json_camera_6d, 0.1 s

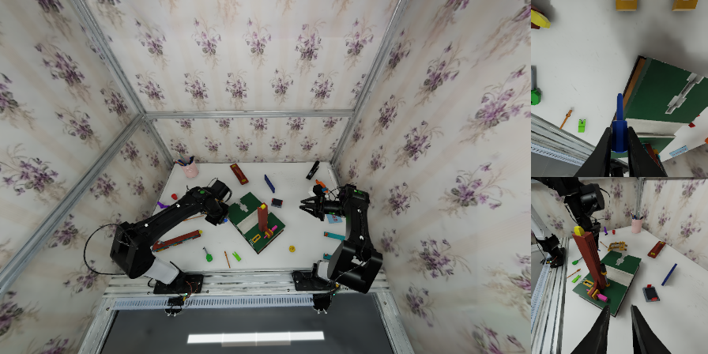R 162 119 725, -88 -2 47, 35 -68 64, 22. L -202 206 820, 16 55 82, 49 -76 42, 16. Camera 883, 0 -65 -76
{"right": {"position": [0.162, 0.119, 0.725], "rotation": [-0.310, -0.733, -0.605, 0.354, -0.680, 0.642], "gripper": 0.022}, "left": {"position": [-0.202, 0.206, 0.820], "rotation": [-0.858, -0.331, 0.393, 0.488, -0.765, 0.421], "gripper": 0.016}}

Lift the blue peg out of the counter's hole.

{"right": {"position": [0.162, 0.120, 0.725], "rotation": [-0.309, -0.734, -0.605, 0.354, -0.679, 0.643], "gripper": 0.022}, "left": {"position": [-0.226, 0.213, 0.829], "rotation": [-0.791, -0.562, 0.241, 0.611, -0.705, 0.362], "gripper": 0.000}}
